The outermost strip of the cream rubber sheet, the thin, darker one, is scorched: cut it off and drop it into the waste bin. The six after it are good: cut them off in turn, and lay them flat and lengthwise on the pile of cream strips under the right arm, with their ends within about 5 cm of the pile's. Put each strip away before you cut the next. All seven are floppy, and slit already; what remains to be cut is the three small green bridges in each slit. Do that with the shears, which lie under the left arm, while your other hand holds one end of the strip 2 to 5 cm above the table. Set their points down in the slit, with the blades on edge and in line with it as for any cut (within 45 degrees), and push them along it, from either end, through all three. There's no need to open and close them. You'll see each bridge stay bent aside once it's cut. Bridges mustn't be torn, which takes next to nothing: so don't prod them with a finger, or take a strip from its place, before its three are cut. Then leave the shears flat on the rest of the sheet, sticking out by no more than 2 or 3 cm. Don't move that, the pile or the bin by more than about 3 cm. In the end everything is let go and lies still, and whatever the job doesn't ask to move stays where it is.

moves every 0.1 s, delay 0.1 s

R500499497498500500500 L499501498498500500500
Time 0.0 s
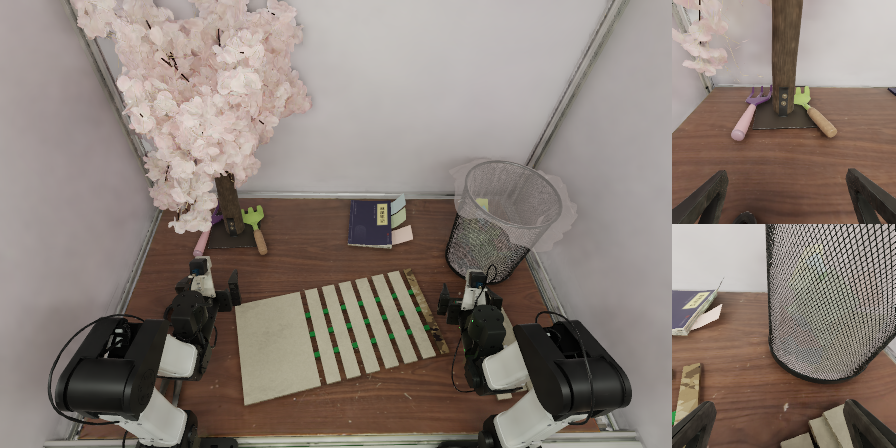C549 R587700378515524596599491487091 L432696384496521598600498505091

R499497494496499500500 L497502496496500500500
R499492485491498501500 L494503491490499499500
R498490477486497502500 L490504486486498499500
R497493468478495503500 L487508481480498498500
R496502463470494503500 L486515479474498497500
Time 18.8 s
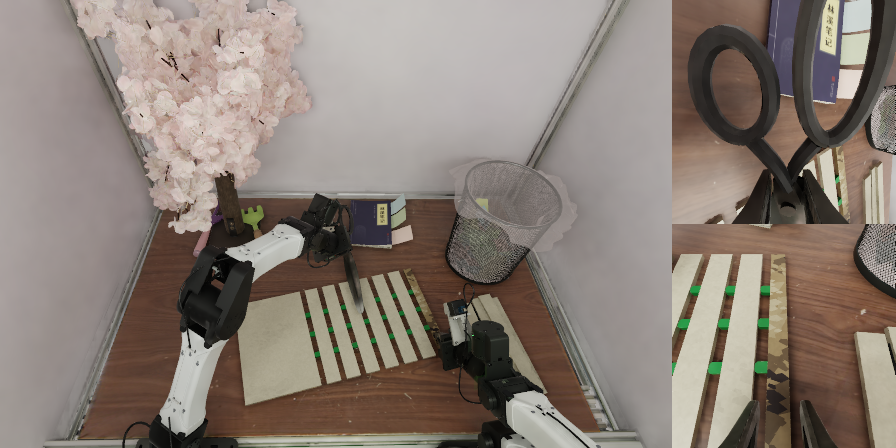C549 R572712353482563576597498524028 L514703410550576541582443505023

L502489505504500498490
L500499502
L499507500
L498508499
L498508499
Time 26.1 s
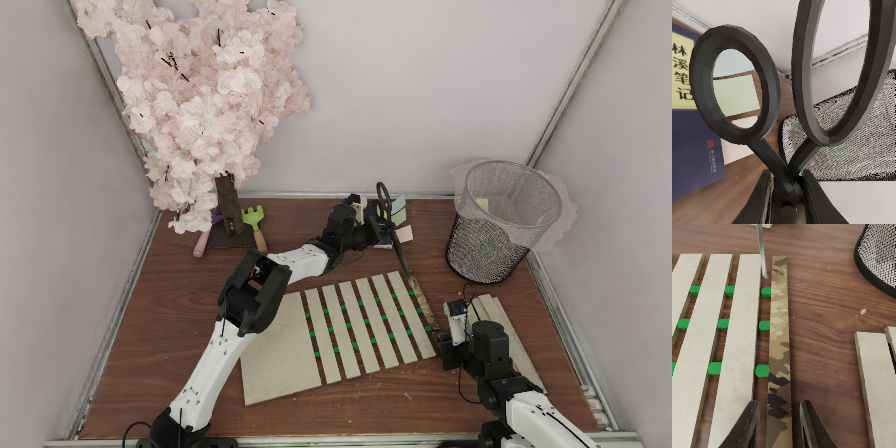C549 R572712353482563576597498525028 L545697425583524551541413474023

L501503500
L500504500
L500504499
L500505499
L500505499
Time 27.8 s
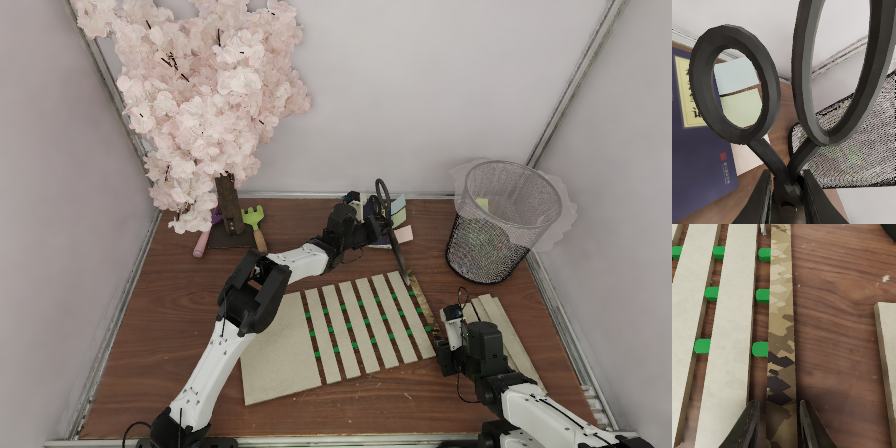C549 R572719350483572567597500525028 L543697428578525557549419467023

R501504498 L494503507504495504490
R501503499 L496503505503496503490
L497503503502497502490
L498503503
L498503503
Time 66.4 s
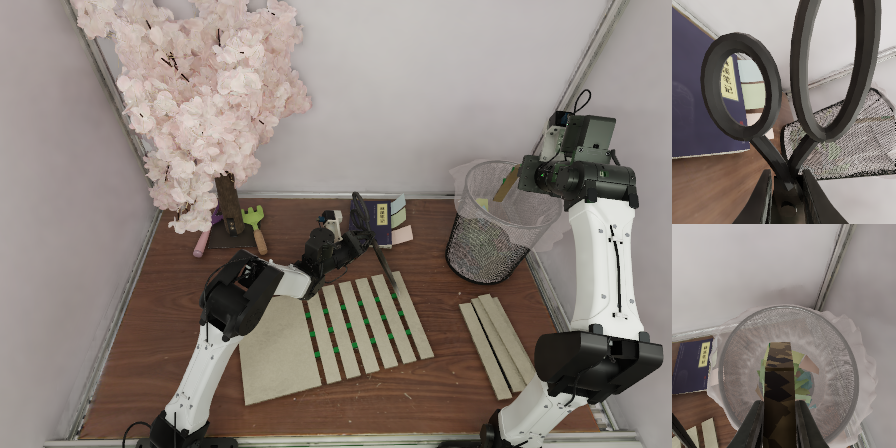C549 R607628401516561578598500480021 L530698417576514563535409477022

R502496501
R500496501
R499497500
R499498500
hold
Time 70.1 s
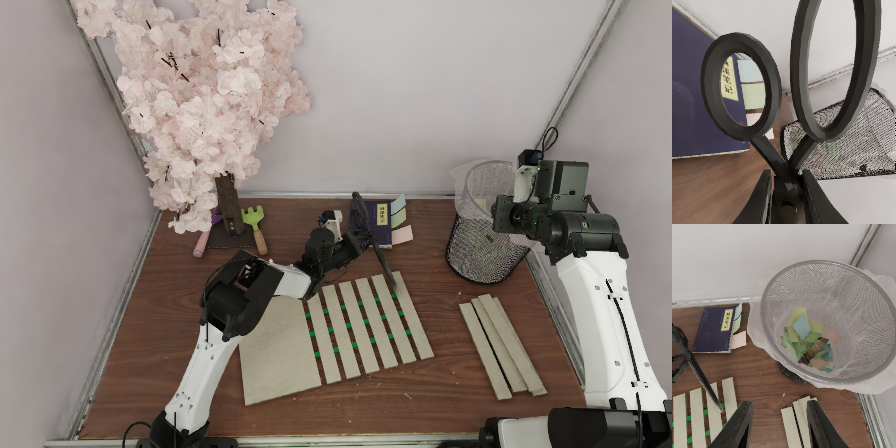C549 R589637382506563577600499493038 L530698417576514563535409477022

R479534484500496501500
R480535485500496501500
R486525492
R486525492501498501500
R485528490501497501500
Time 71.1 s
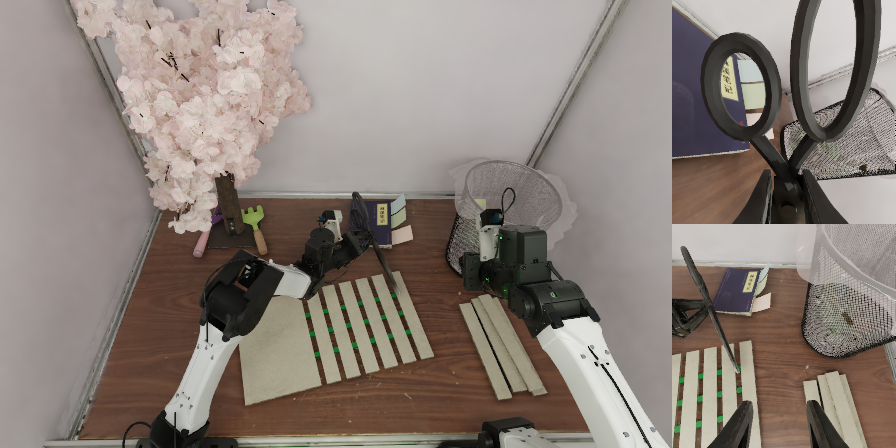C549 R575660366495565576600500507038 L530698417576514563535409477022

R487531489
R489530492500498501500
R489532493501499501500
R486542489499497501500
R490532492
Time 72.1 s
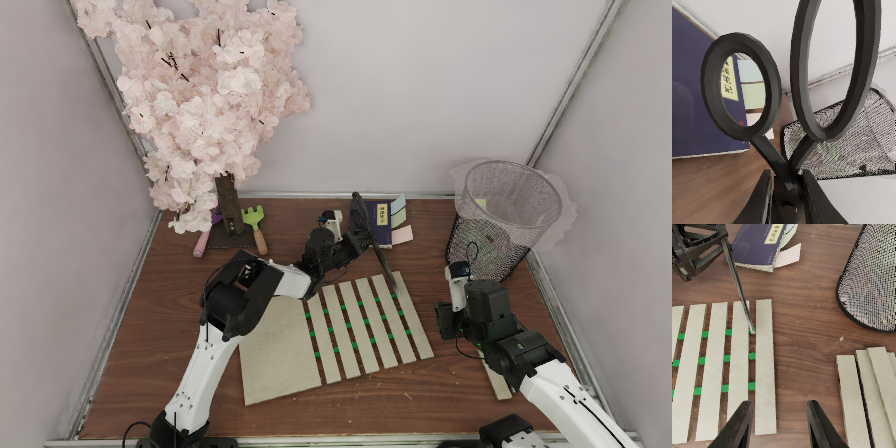C549 R566687354487569571598500518038 L530698417576514563535409477022

R490532495502498502500
R488541491501497502500
R492532494
R494526497502500502500
R494521500504500503500
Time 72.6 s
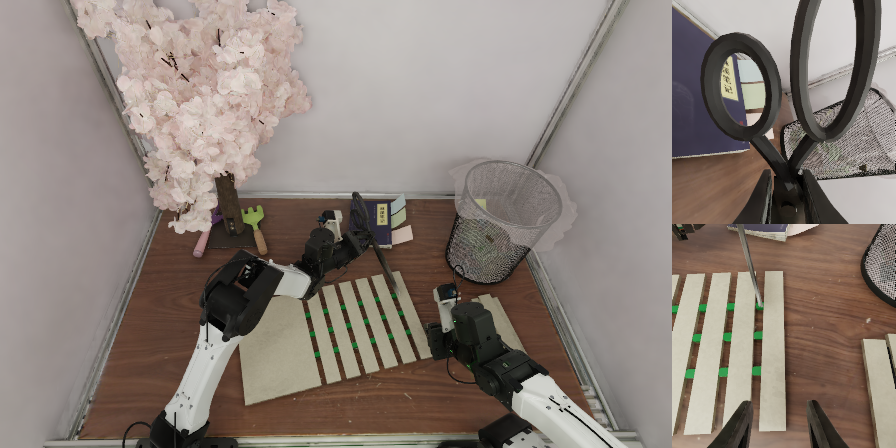C549 R563698351484569571598501522038 L530698417576514563535409477022

R493526497503500502500
R494525496503500502500
R496516499503500502500
R498514501503501502500
R498513501503501502500
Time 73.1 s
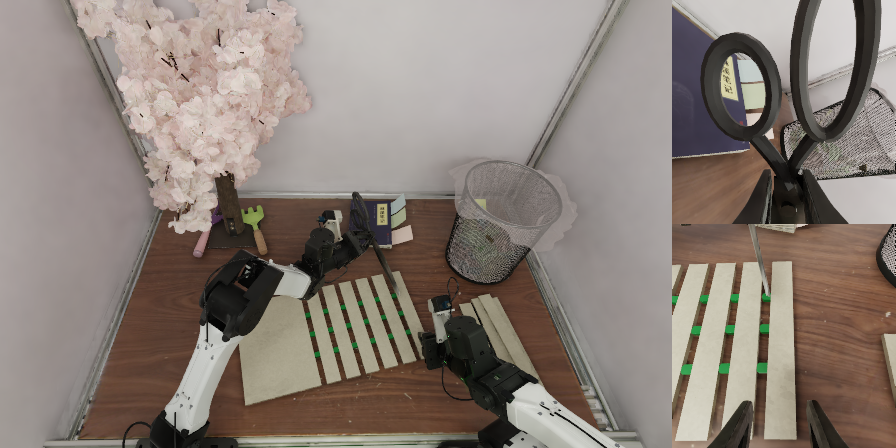C549 R561705350481566573597502524038 L530698417576514563535409477022

R498516499502501502500
R498517498502501502500
R499515498502501502500
R499514499503501502500
R499513499502501502500
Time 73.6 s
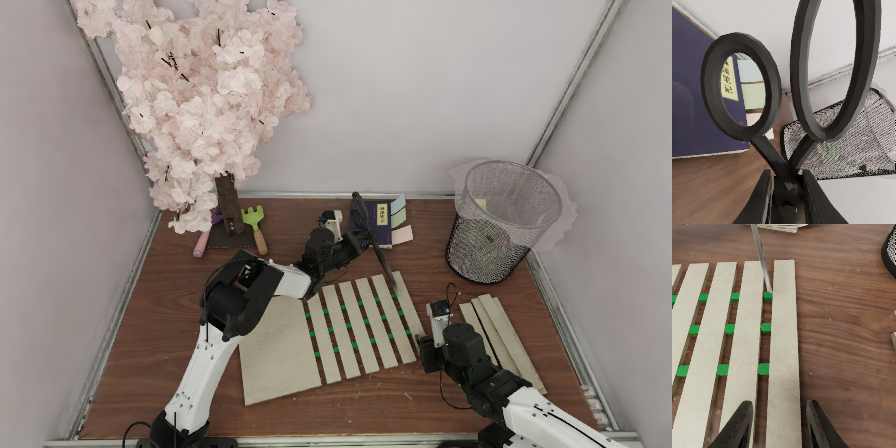C549 R560709350480563575597503524038 L530698417576514563535409477022

R499511499
R500508499
R501506498
R501508497
R502509497
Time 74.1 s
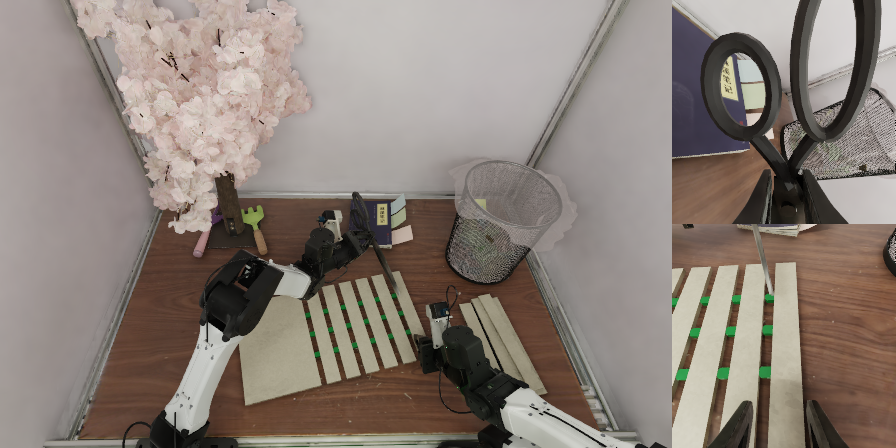C549 R560709350479561576597504524038 L530698417576514563535409477022

R502509496
R502508497
R501505498
hold
hold
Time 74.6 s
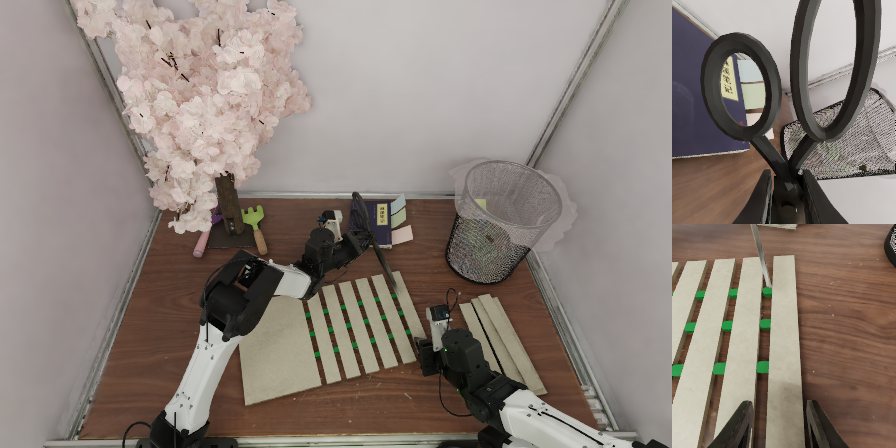C549 R560712349479562576597504523038 L530698417576514563535409477022

hold
hold
R501504499 L500500500502500501490
R501506498498500498500 L500500500502500502490
R502512496495500497500 L500500501505500504490
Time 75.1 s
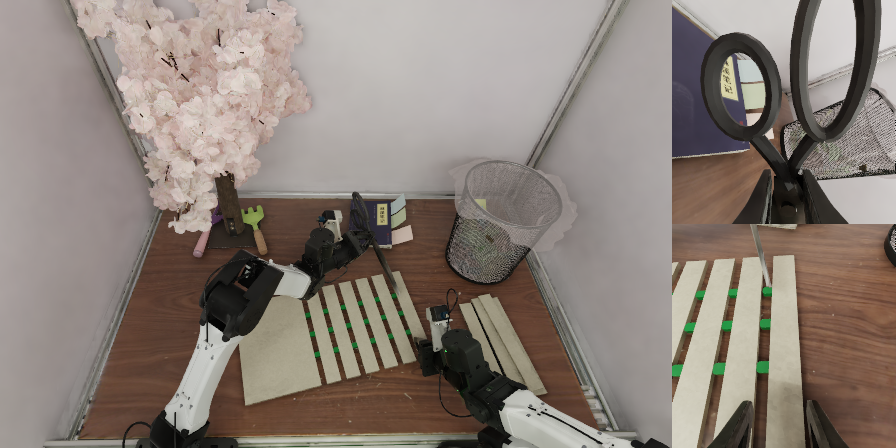C549 R560713349480563575597504523038 L530698417576514563536409477022

R502513496494500496500 L499500501506500505490
R502512496495500497500 L499500501506500505490
R502509497496500497500 L499500502506499505490
R502508497496500498500 L498500503506498505490
R502508497496500497500 L497500504506498505490
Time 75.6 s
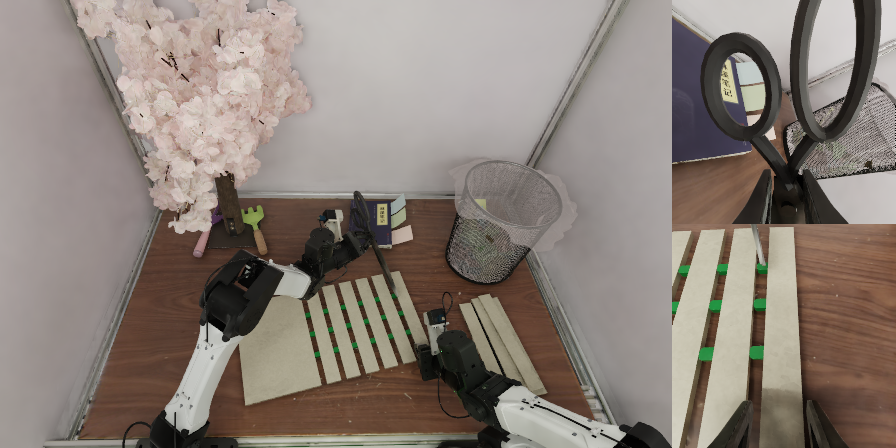C549 R561717348482568571597501523038 L530698417576514563539413472022

R502508497496500498500 L496500504506497505490
R502506497497500498500 L495500506506496505490
R502505498497500498500 L493500508506494506490
R501504498 L494500507505494505490
R501504499 L494500507504495504490
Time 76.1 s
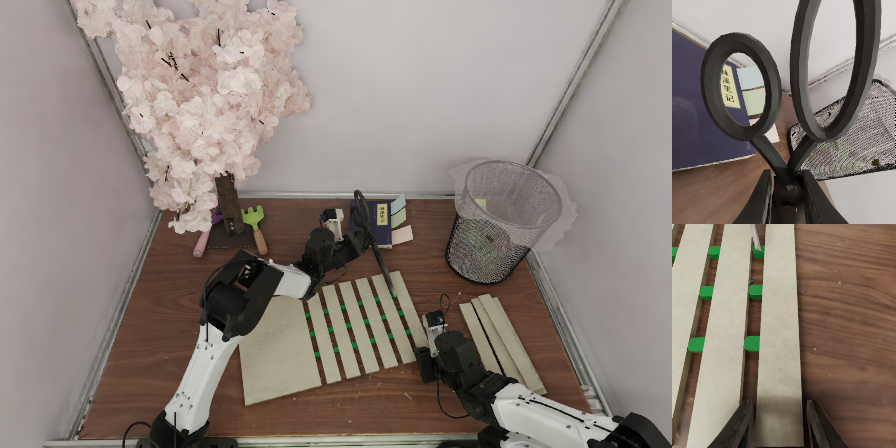C549 R561720347484571568597500523038 L530698418575514565543415469022

R501501499 L495501506504495504490
L495501505503496504490
L496501505503496504490
L496502505503497504490
L497502504503497503490
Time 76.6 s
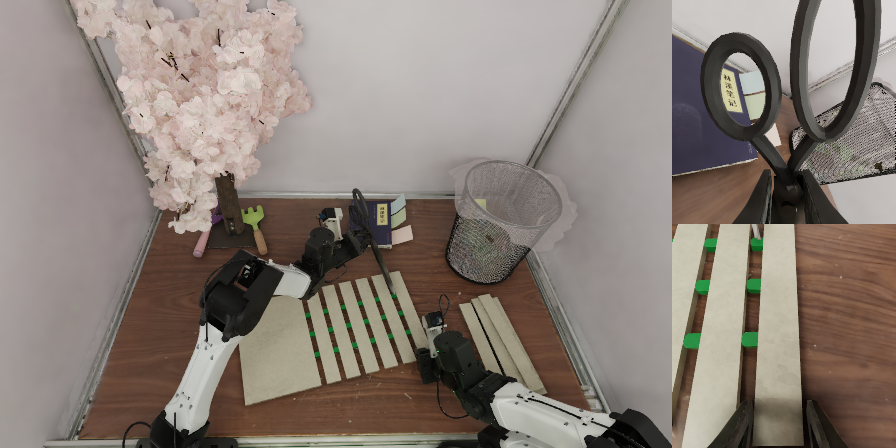C549 R562720347484572568597500523038 L529698419573513567545416468022

L498503503502498502490
L499504502
L499504501
L501503499
L502503498
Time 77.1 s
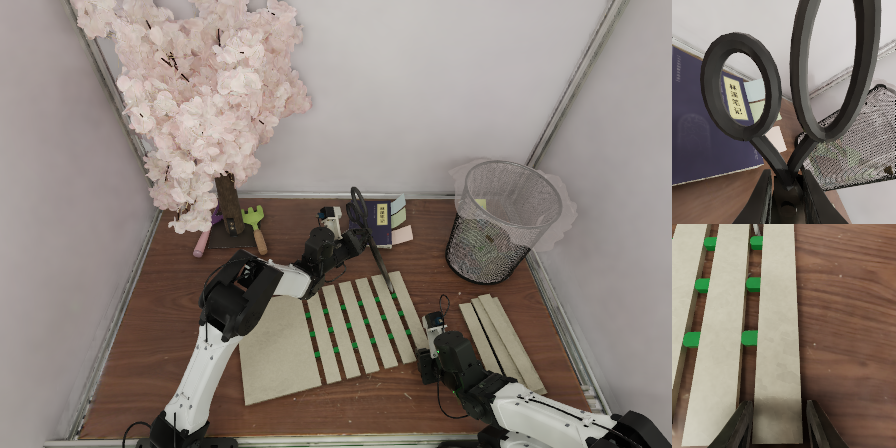C549 R562720346484572568597500523038 L528697420571514570548419467022

L502503498
L501503499
L501503499
L501503499
L501503499
L501503499
R499500501500500500462 L501503499
R499500501500500500462 L501503499
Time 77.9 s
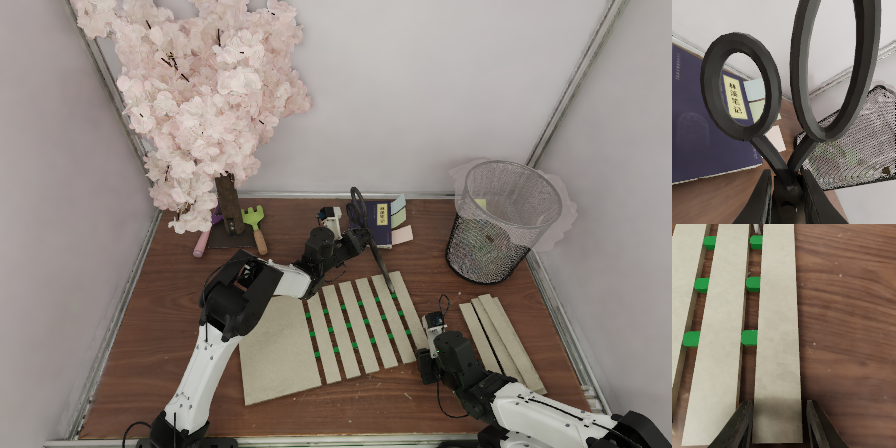C549 R562720346485572567597499523032 L528697420571513569547418468022

R499499501500500500468 L501502499
R499499501500500500468 L500502500
R500500501500500500468 L500503500
L500502500
L500502500
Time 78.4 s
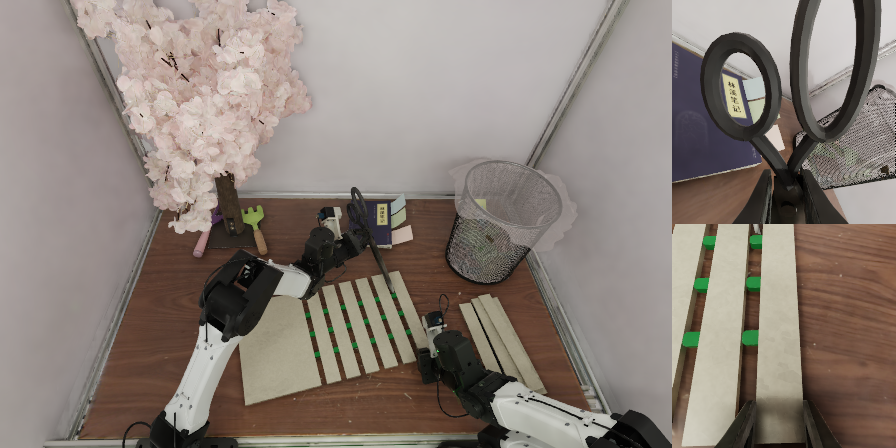C549 R562720346485573567597499523032 L528697420571513569547418468022

L500502500
L500503500
L500502500
hold
hold
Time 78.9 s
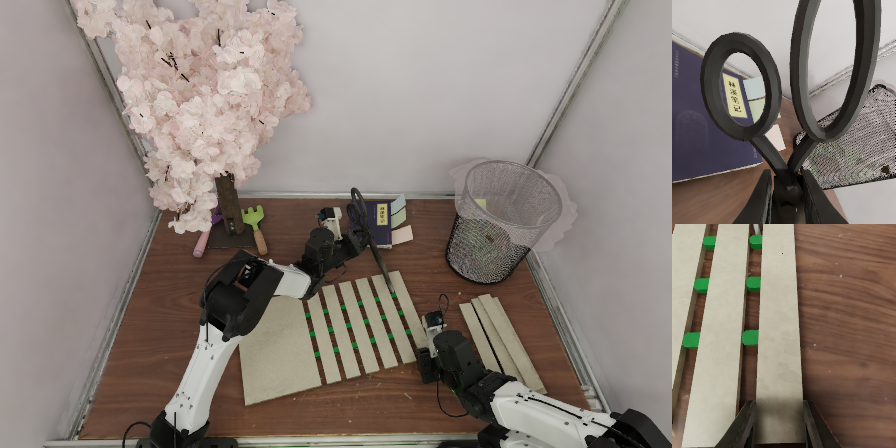C549 R562720346485572567597499523032 L528698420571513569547418468022

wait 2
R499497500497500500490
R498495500494500499490
R497489501487500497490
R497486500482500496490
R498484500481500496490
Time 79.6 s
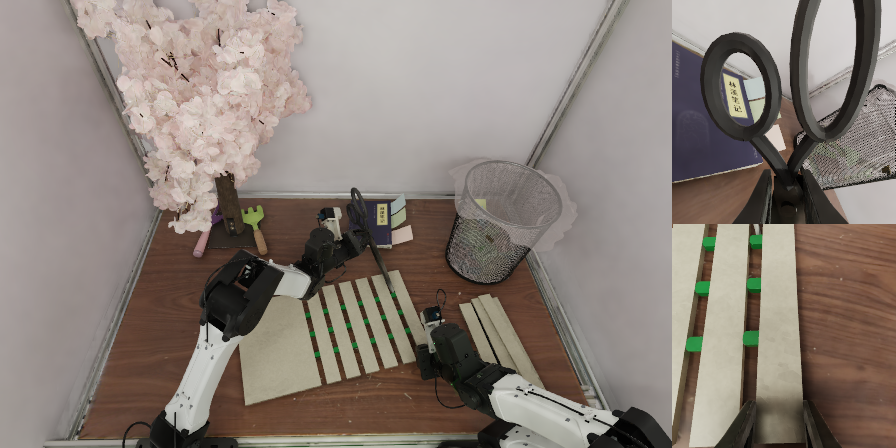C549 R561717348488578561597498522032 L528698420571513569547418467022

R499487497481499497490
R502496491485499498490 L501500499
R502502489488499498490 L503500498499502500490
R503505488492499499490 L506500494499504500490
R502505491494499499490 L509500491499506500490
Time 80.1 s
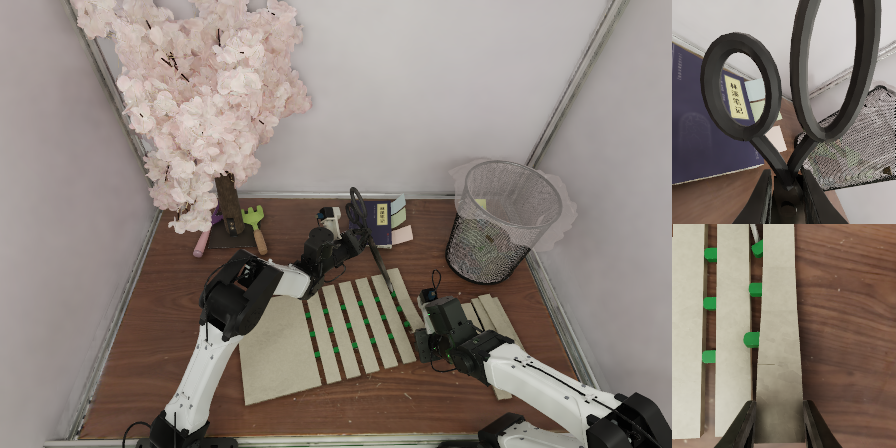C549 R560712349490586550598499522032 L528698420571513569547418467022

R501503494496499499490 L513500488499508500490
R501501495497499500490 L515500486499509500490
R501501497 L518500483500509500490
R500499499 L520500481500510500490
R499498501 L522500478500511501490
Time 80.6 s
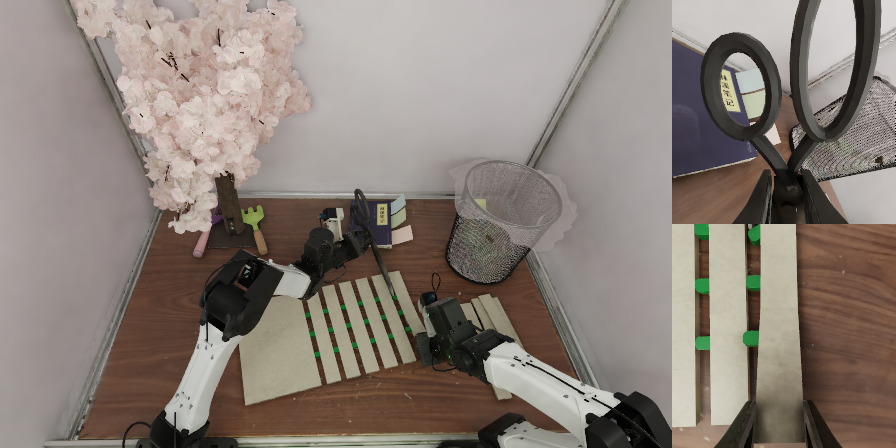C549 R561714347490588546598499522032 L530698418576513564544418464022

R498497503 L523500476500512501490
R497497503 L523500476500513501490
R498497503 L522500476500512500490
R498498502 L520500478500511501490
R499498502 L517500481501509501490
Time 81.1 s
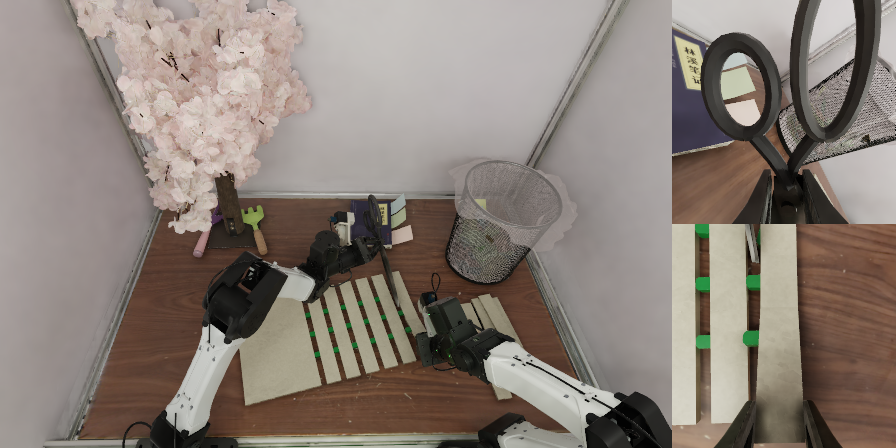C549 R561713347490588546597499523032 L538698410584513554539417459022

R499498502 L515500482501509501490
R499498502 L515500481501509501490
R499498502 L518500478500510501490
R499498502 L521500473500512500490
R499499501 L524501470499514500490
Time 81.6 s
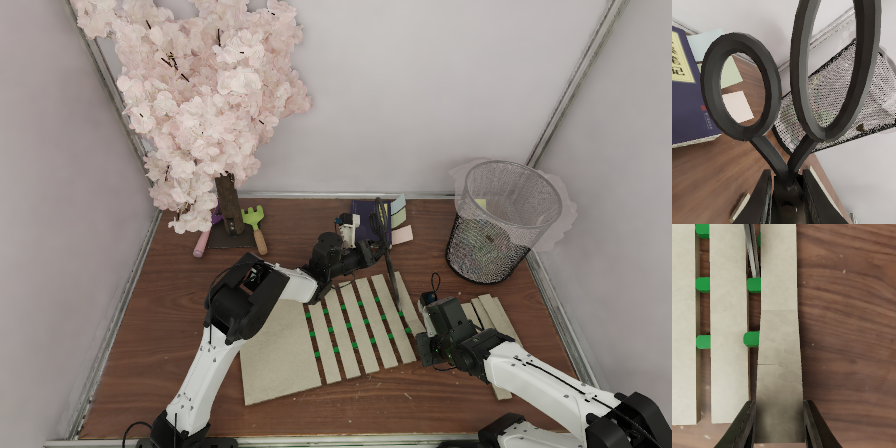C549 R561713348490588546597499523032 L540697408585512551538419456022

R499499501 L527501466498515500490
L528502463496516500490
L529503462495516499490
L530503460493517499490
L529503460492516499490
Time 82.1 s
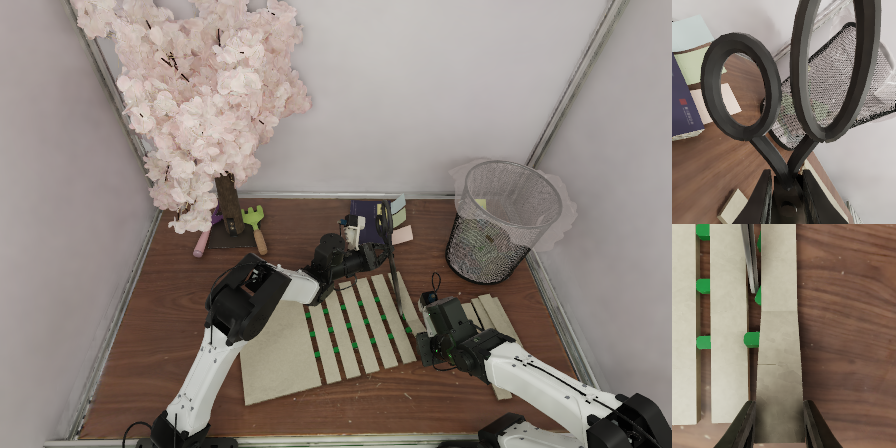C549 R561713348490587547597499522032 L545697403590511542532419452022

L523503466493513499490
R500502498 L516503476493509499490
R500502498 L512503480493508499490
R500502498 L513502478493509499490
R501502498 L511502477493510499490
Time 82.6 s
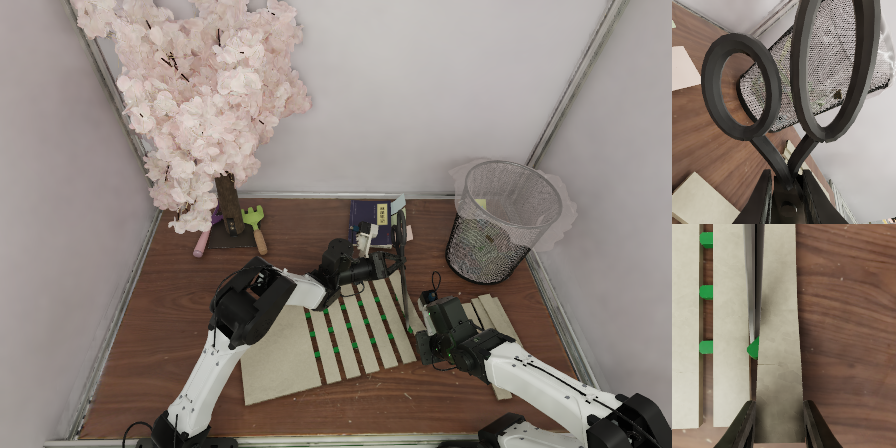C549 R561712348489587548597499523032 L550697395594511532526416452022

R501502498 L509502479492511499490
R501502498 L501502487491509499490
R501502498 L495501494491507499490
R502502498 L493501498492505500490
R502502498 L491502502493503500490
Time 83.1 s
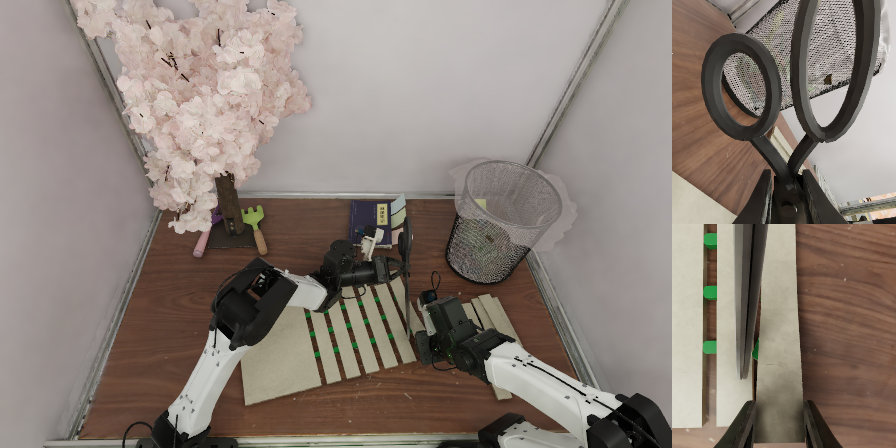C549 R560712348488587548597500523032 L552696390597510521519412456022

R502502498 L489502506494501500490
R503502498 L488502507494501500490
R503502498 L489502506493501500490
R502502498 L489501505493501500490
R502502498 L492501504494501500490
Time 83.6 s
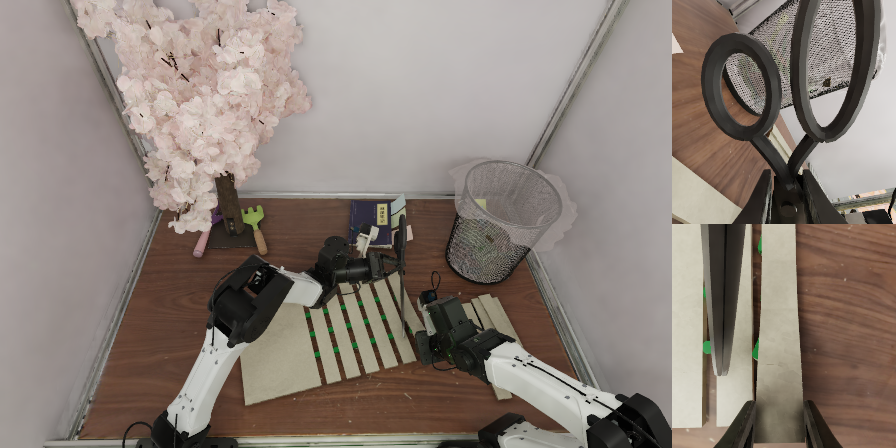C549 R560712348488587548597500523032 L549696392597510520517410459022

R502502498 L494502502496501501490
R502502498 L496502501497501501490
R501501499 L498502500497501501490
R501501499 L498502500
L497502501
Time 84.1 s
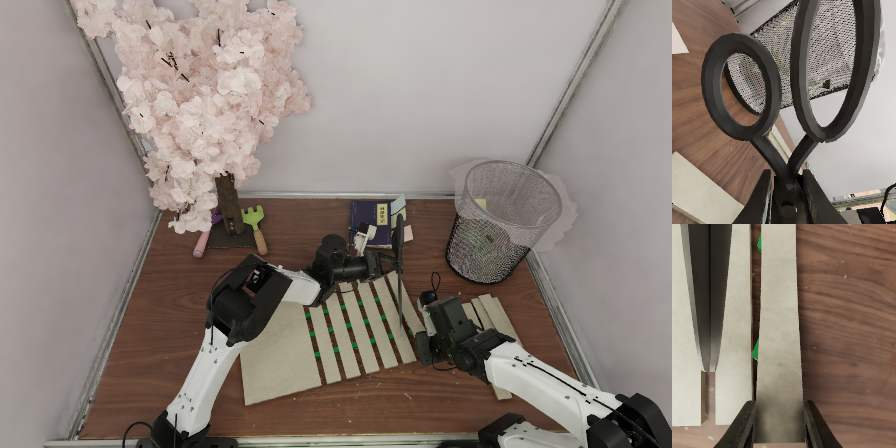C549 R560713348489588547597500523032 L547696393598509519516409461022

L497502501
L498502501
L499502501
hold
hold
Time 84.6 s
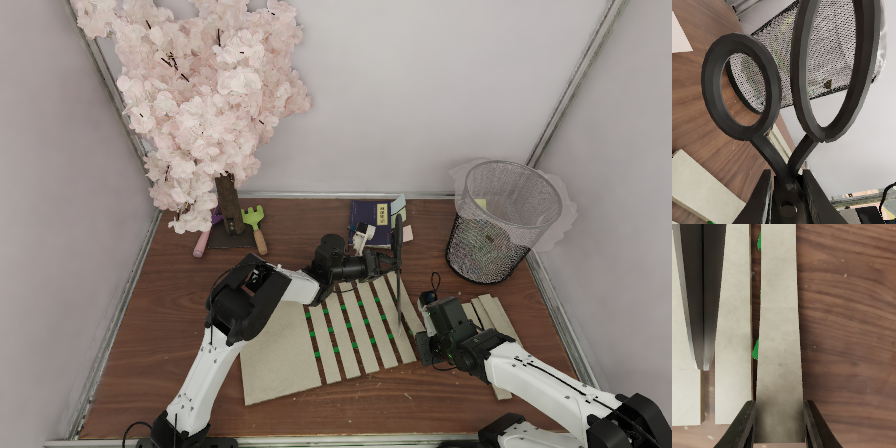C549 R560713348489588547597500523032 L547697393598510519517409463022

hold
L500498500
L500497500
L500496500
L500496500
R500494500 L500497501
R500488501 L498497502500499499490
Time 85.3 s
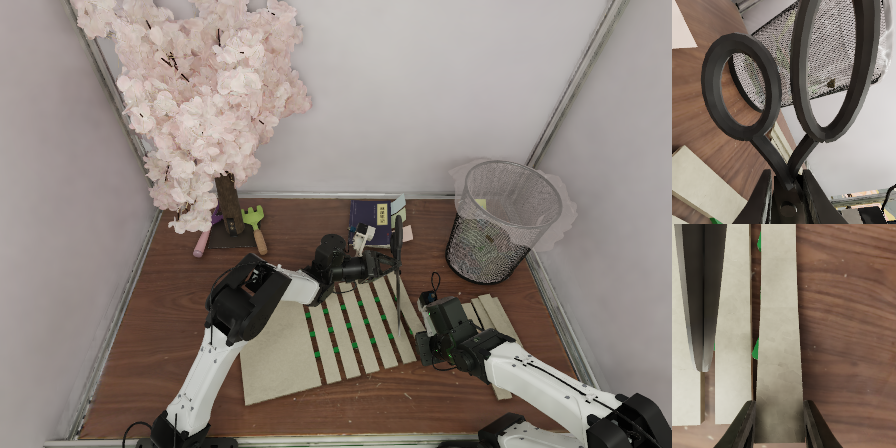C549 R560713348489588547597500523032 L547698393598511519518408464022

R501473503499500499490 L496497504498497499490
R500458506499500500490 L494497507497495499490
R500459506 L493497508498495499490
R502459503499500500490 L491497509497494499490
R504462498496499499490 L490496510497493499490
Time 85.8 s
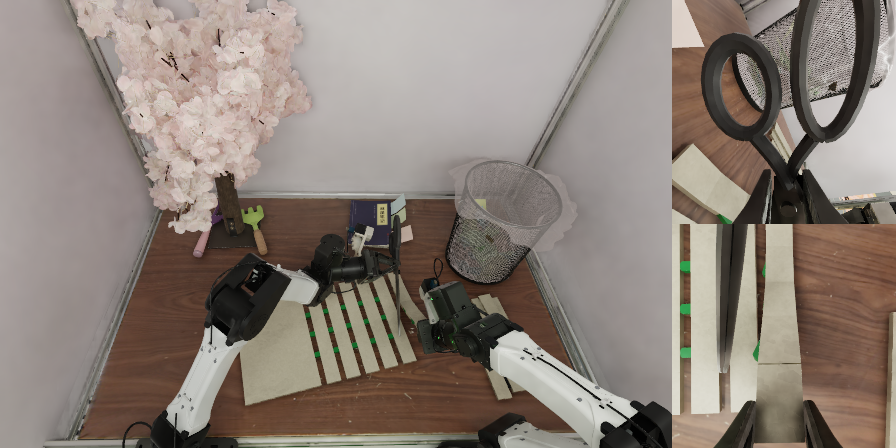C549 R560701350490588546598500522032 L546698394597512521518407468022

R504457498495499499490 L490495511497492498490
R502466499497499499490 L492493509498494498490
R503468497496499499490 L492490510499494498490
R504469495494499498490 L491488511500493498490
R503459498494499499490 L489488512500492498490
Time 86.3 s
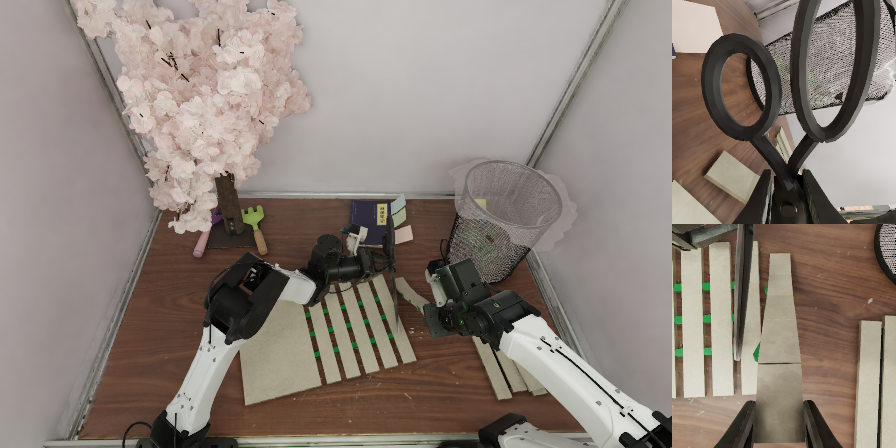C549 R561687351491590543598499522032 L543700397596514525520405474022

R501466500496499500490 L490488510500493498490
R503468498496498499490 L489486510501493498490
R504469495494498499490 L489483511502493497490
R504460498494498499490 L488482512502492497490
R503468499497499500490 L491480510503493497490
